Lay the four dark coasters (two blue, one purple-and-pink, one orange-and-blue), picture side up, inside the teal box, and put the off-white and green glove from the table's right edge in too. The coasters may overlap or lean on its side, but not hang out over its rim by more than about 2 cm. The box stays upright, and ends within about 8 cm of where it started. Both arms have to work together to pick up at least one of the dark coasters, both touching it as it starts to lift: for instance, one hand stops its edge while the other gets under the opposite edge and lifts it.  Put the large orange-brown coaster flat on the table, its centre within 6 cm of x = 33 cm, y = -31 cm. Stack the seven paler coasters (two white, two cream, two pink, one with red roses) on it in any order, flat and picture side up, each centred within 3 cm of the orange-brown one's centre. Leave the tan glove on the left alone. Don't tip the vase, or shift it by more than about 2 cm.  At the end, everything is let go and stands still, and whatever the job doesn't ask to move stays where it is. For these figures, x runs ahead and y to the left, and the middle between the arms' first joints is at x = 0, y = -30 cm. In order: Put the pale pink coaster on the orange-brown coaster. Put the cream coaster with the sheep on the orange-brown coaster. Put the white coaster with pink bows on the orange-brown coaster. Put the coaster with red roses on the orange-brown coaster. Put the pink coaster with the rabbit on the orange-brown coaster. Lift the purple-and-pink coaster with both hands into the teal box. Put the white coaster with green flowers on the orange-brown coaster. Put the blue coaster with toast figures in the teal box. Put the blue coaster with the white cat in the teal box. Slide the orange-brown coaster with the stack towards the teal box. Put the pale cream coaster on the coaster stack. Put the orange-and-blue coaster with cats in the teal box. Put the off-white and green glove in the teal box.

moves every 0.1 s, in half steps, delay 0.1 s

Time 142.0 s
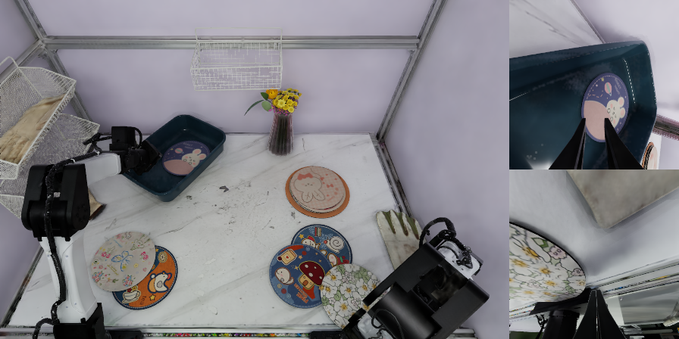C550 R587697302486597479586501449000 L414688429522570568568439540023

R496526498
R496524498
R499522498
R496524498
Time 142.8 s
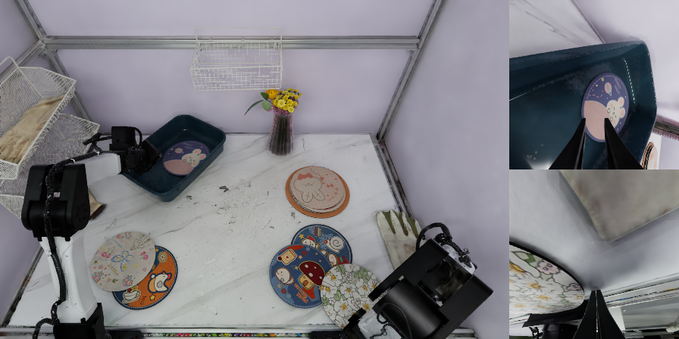C550 R587702302487597479586501450000 L414688429522570568568439540023

R495514496
R495512496
R495512496
R495512496
R495512496
R495512496
R495512496
R495512496
R495512496
R495512496
R495512496
R493512497
R495502493
R499492491
R491492494
R484494499
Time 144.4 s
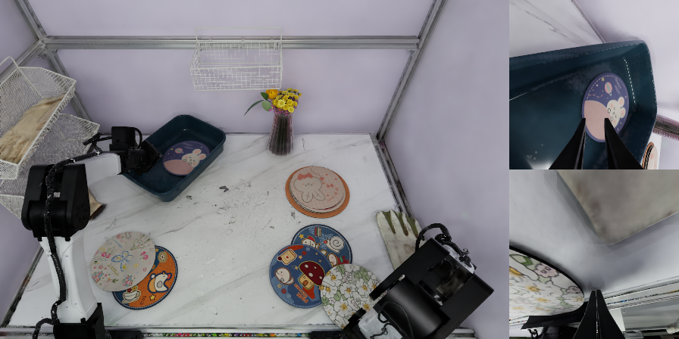C550 R587702302487597479586501450000 L414688429522570568568439540023

R478494503
R470498506
R460500509
R453500513
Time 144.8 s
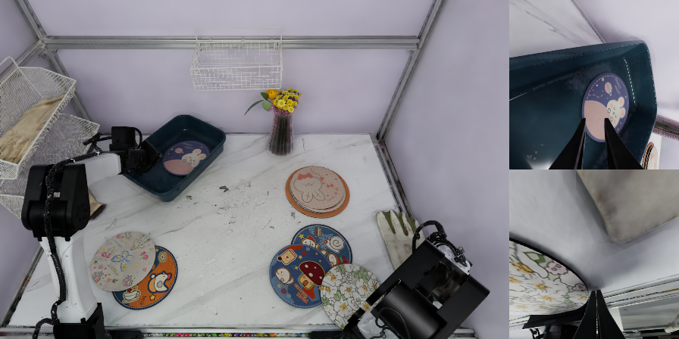C550 R585702303489597478588499452000 L414688429522570568568439540023

R448498517500506503500
R447500518501508504500
R445500516501510504500
R445500516501512504500
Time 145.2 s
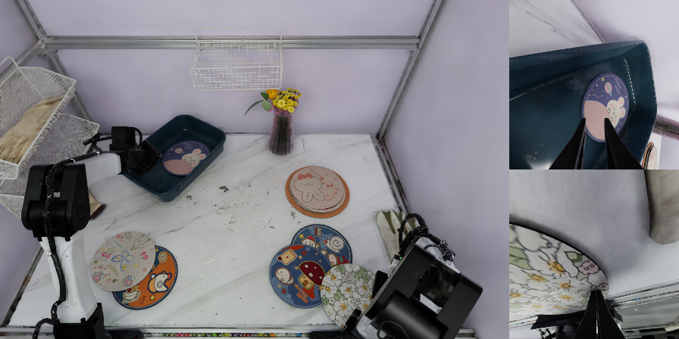C550 R579701307491597478589498454000 L414688429522570568568439540023

R444500517501512504500
R442500518499512506500
R444502517499512506500
R442502518500512507500
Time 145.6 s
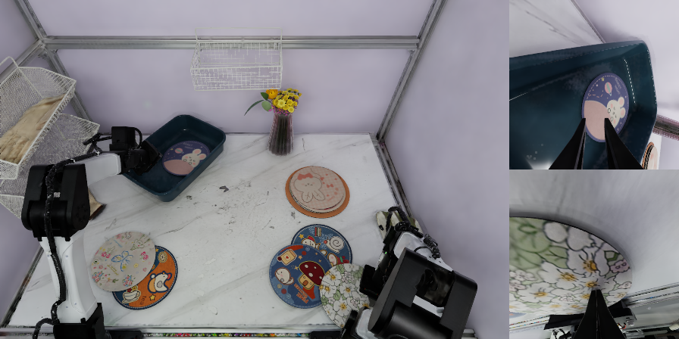C550 R572701311492597478589497455000 L414688429522570568568439540023

R442502518501514509500
R439502521501514509500
R438502523502512510500
R438502526502512510500
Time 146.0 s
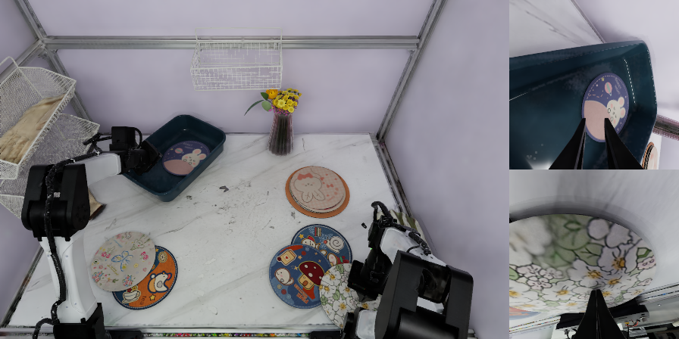C550 R566701314494597477589495455000 L414688429522570568568439540023

R453504520504514512500
R467504516504514512500
R481494511505512511500
R486486508505508511500
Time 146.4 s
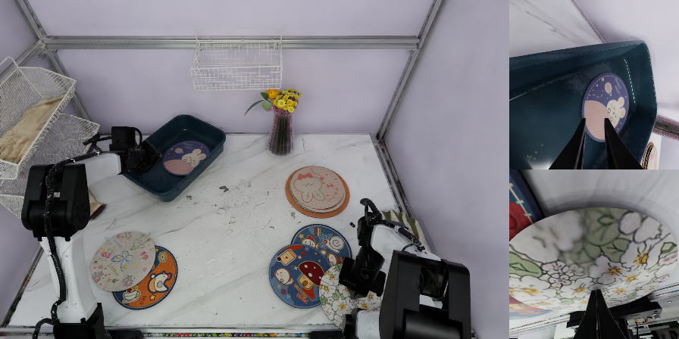C550 R563701315493597476588494452000 L414688429522570568568439540023

R497456502505506511500
R511428495506506508500
R510436493503504505500
R502460486
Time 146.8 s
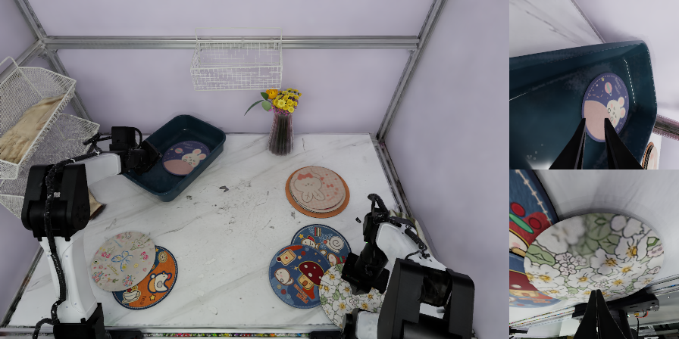C550 R564693317490598482585499448000 L414688429522570568568439540023

R492486479492496506500
R493494483493498505500
R496496491
R497496495
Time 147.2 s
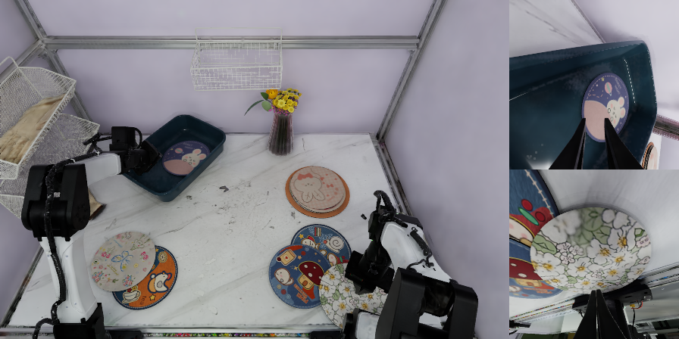C550 R564692315489597479586499449000 L414688429522570568568439540023

R498498497
hold
hold
hold
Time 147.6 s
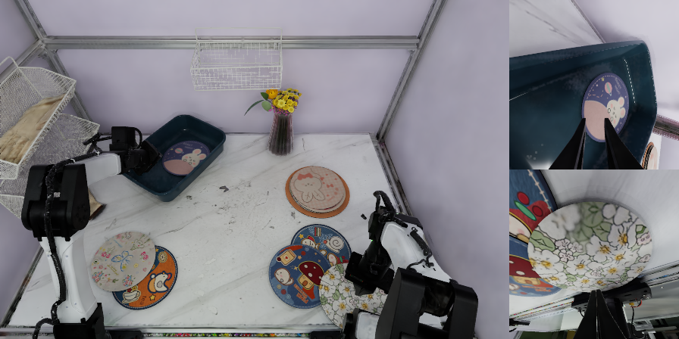C550 R563692314488597478586499450000 L414688429522570568568439540023

R526490492501496502500
R552482481501494502500
R575488472502490499500
R582500467500482497500
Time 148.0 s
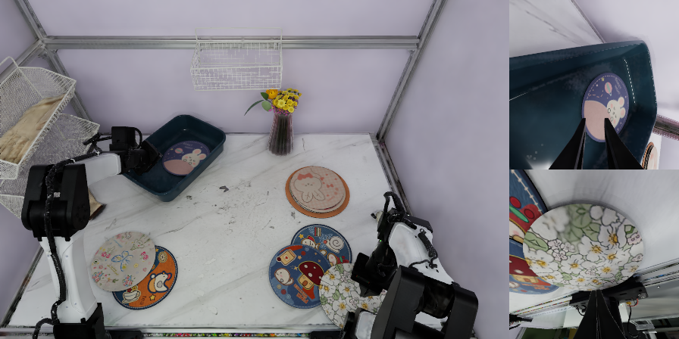C550 R569690312485597480585502447000 L414688429522570568568439540023

R581510463498478497500
R576528469498476497500
R568538479499476496500
R560542485501476494500
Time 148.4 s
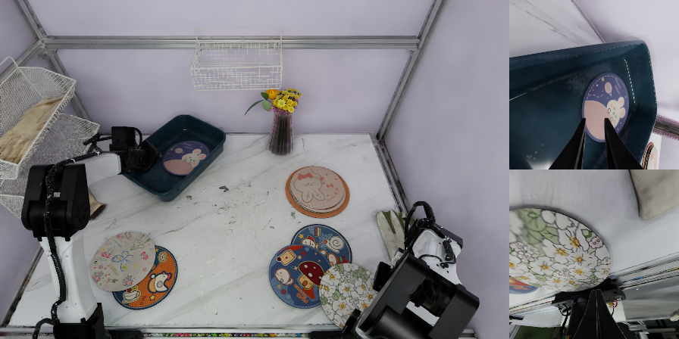C550 R580693307485597479587503451000 L414688429522570568568439540023

R549542486501480494500
R540536487499484496500
R528534491499488496500
R517532493499492496500
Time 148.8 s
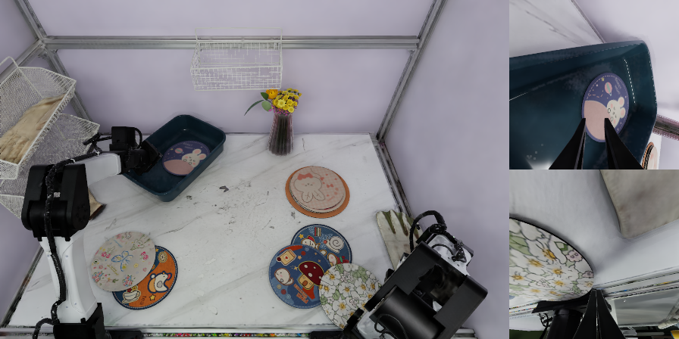C550 R585697305487597479590503457000 L414688429522570568568439540023

R510526493499494496500
R507524495
R507524495
R505524494
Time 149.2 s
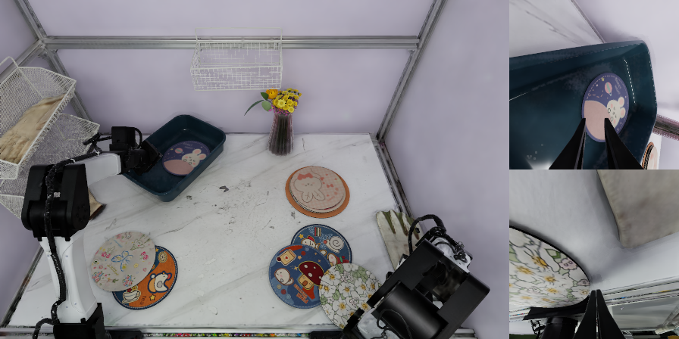C550 R586700305488597480591503459000 L414688429522570568568439540023

R505524494
R505524494
R505524494
R503518493
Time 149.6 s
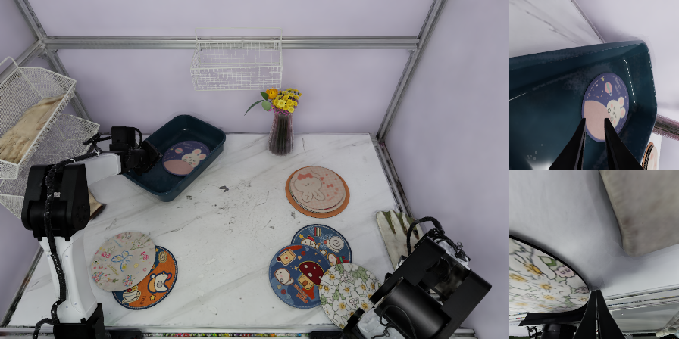C550 R586702305488597480591503459000 L414688429522570568568439540023

R504514495
R505512494
R503512493
R504512495
R505512494
R505512494
R504512495
R504512495
R504512495
R503512493
R503512493
R505512494
R503504493
R501496494
R493496497
R487498499
R480498502
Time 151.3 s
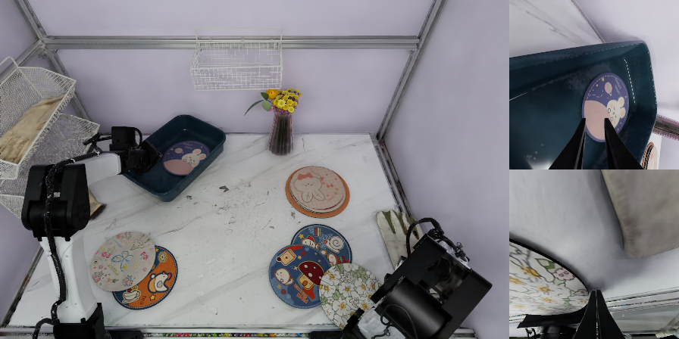C550 R586702306489597480592502460000 L414688429522570568568439540023

R473498504
R465498505494504499500
R459500507496506501500
R451500510496506501500
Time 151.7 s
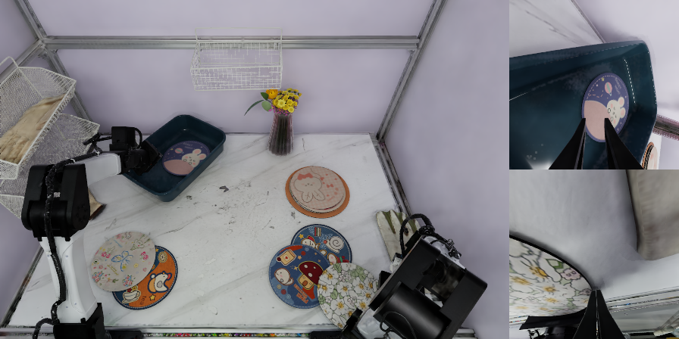C550 R583702308492597478593499462000 L414688429522570568568439540023

R445502509498508504500
R444502510499510506500
R441504510499512506500
R439504511497512507500
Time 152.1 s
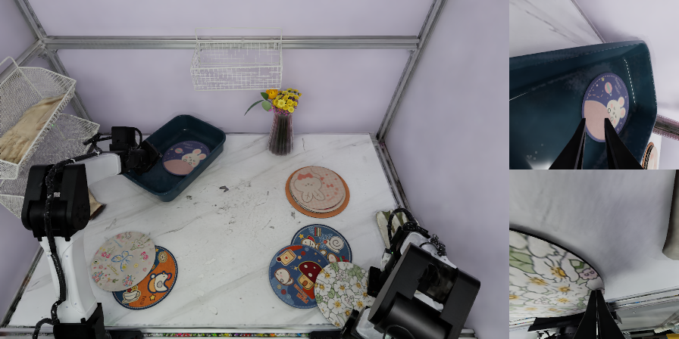C550 R577701310494597478593497463000 L414688429522570568568439540023

R439504511499510508500
R438504512500512510500
R436504513500512510500
R434506514501512512500
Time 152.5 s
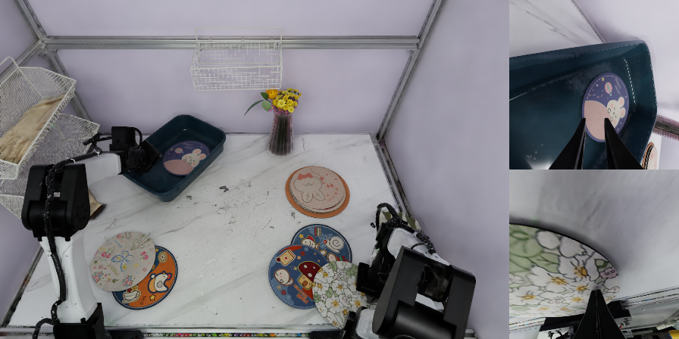C550 R571701313496597477593495464000 L414688429522570568568439540023

R435506516501512512500
R449506511501512512500
R459506507502512513500
R472496502502512513500
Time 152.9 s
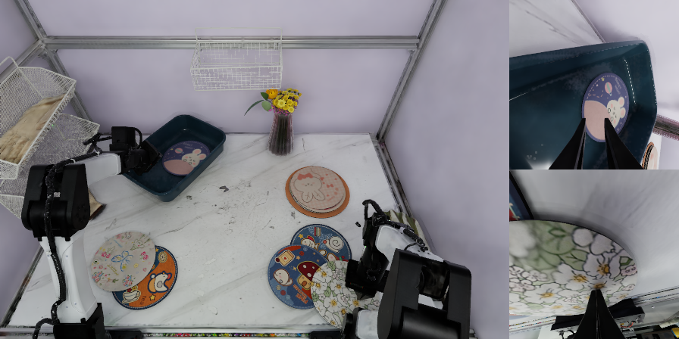C550 R567701314497597476593494463000 L414688429522570568568439540023

R478484500502510513500
R489456495502508513500
R507426493503506508500
R511436495
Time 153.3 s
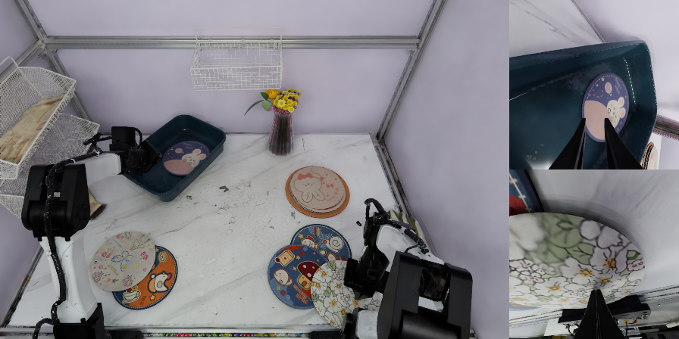C550 R566697315491597478591499459000 L414688429522570568568439540023

R502460489
R493488480492498506500
R494494485493498505500
R497496492
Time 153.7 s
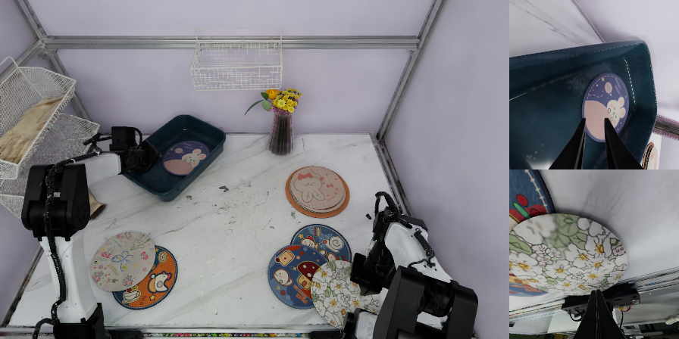C550 R567692314491597479591500459000 L414688429522570568568439540023

R497496495
R498498497
hold
hold
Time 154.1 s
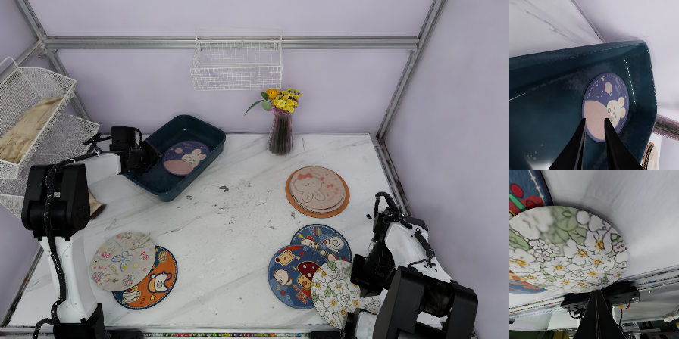C550 R566692313490597477591500459000 L414688429522570568568439540023

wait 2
R512506496511506505540
R522514490522510511540
R529522485530512515540
R525526487533504516540
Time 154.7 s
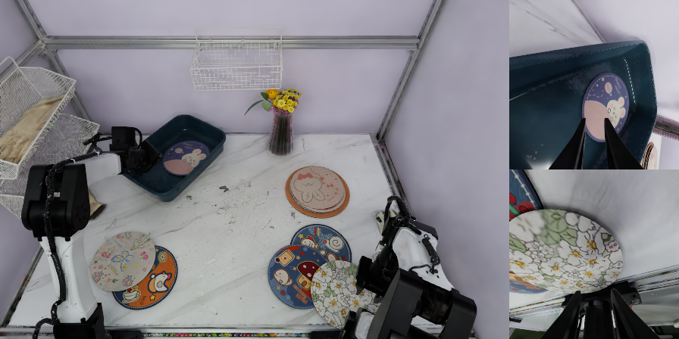C550 R569693311484598486587507450046 L414688429522570568568439540023

R516522499528496512534
R506524508519490506514
R498526511514488502500
R497526509508490501500
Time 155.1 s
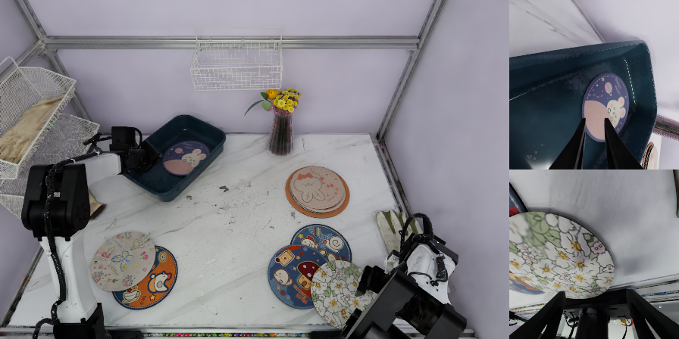C550 R572695309479598495585516450079 L414688429522570568568439540023

R497524507506494501500
R500524507
R499524506
R499524506
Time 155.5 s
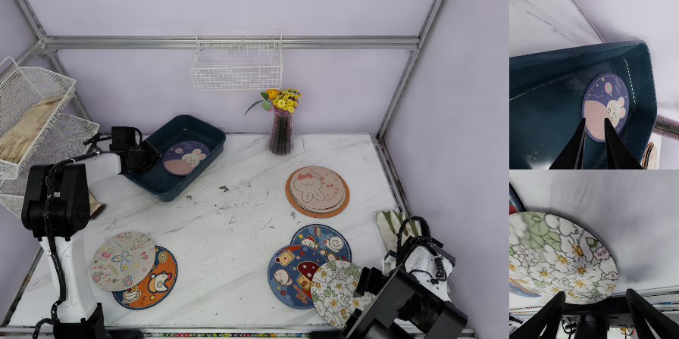C550 R571698310478597496586517452079 L414688429522570568568439540023

R499520506
R499520506
R500516503
R497512502
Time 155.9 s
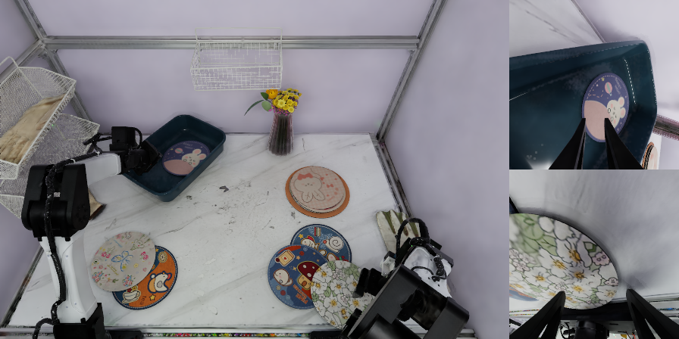C550 R572700310478598496586517453079 L414688429522570568568439540023

R497510502
R497510502
R497510502
R497510502
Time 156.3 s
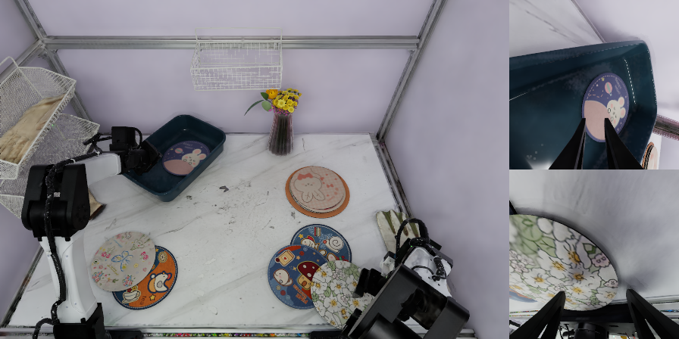C550 R572700310479598497586517453079 L414688429522570568568439540023

R498508501
R498504501
hold
hold
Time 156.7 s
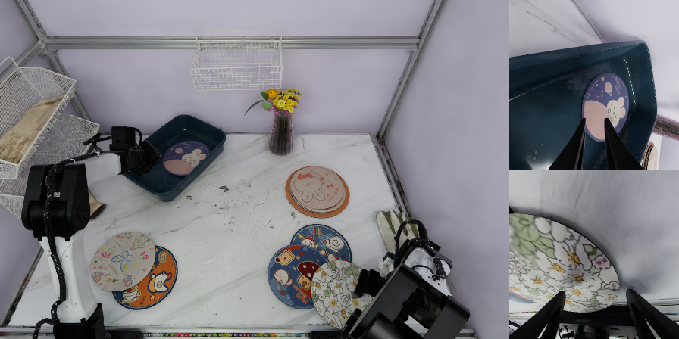C550 R571701310478598496586518453079 L414688429522570568568439540023

R501498502
R503496500
R498496504
R493496507
R482496513
R475496517
R473496517
R476496514500508497500
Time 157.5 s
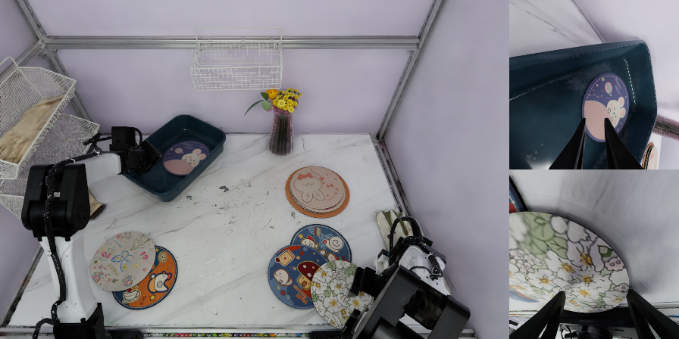C550 R568700312478598496588518457079 L414688429522570568568439540023

R478498513502510499500
R487498509500510500500
R489498508500508500500
R487498509500508500500
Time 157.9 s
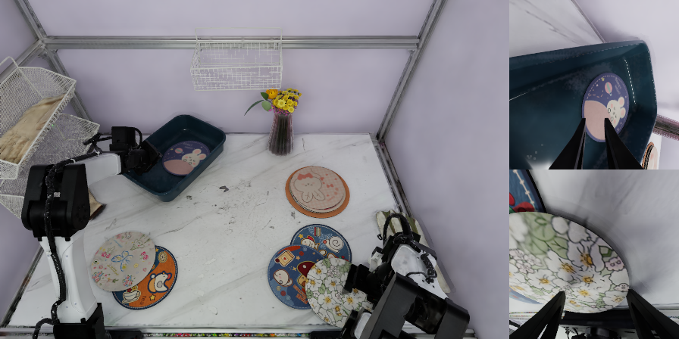C550 R565700313479598496588518455079 L414688429522570568568439540023

R484498511
R484498511502506499500
R489498508502506499500
R493498505502506499500
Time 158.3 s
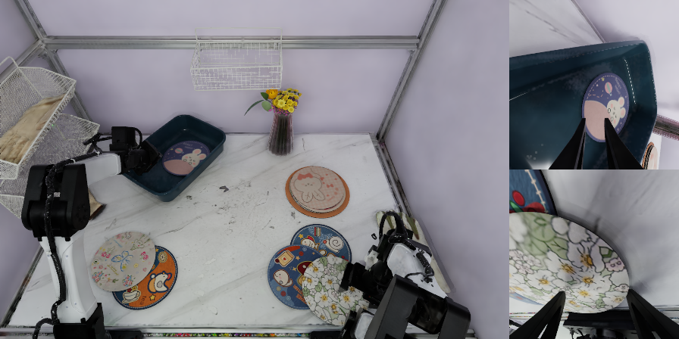C550 R563700315479598496588518456079 L414688429522570568568439540023

R498498504502506499500
R500498503
R500498503
hold
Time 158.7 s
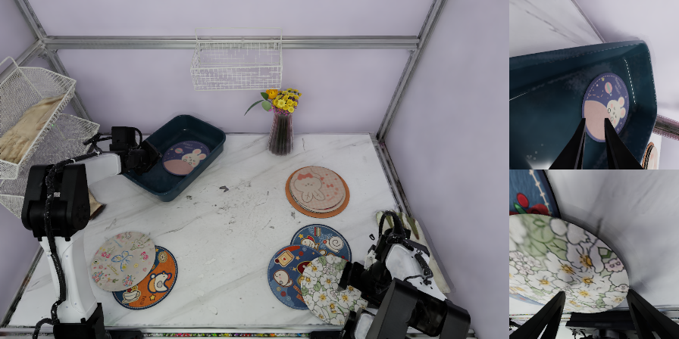C550 R563700315479598497587517454079 L414688429522570568568439541023

hold
hold
hold
R492498506
R482500510
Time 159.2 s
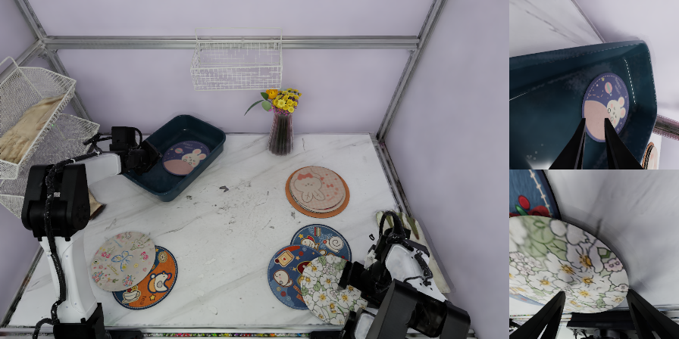C550 R562700315479598497587517453079 L414688429522570568568439541023

R473500517
R468500520
R466500521500506500500
R464498522500508500500
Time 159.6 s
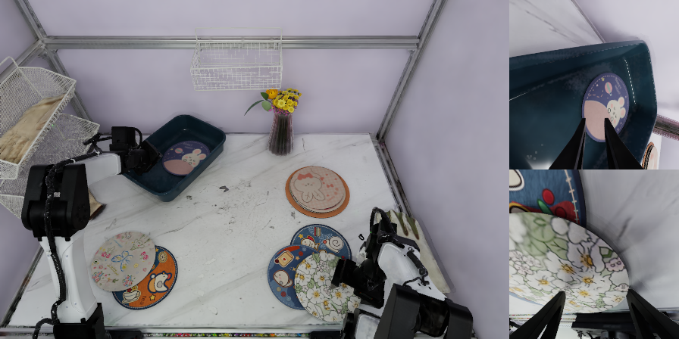C550 R557700317479598496589517457079 L414688429522570568568439541023

R469498522500510500500
R473498524500510500500
R483498521500510500500
R491498518500508500500
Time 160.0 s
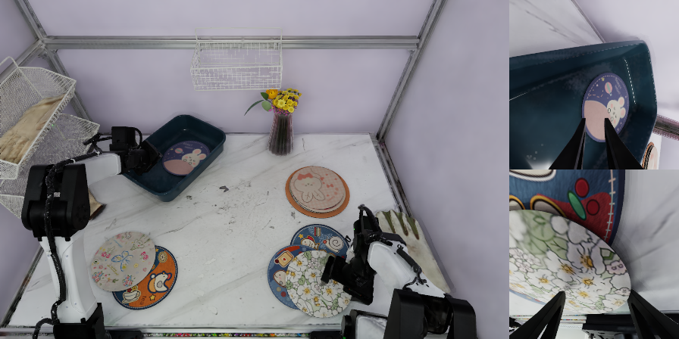C550 R552701319479598495588517455079 L414688429522570568568439541023

R501484516503506500500
R508472514
R513448508
R520428501
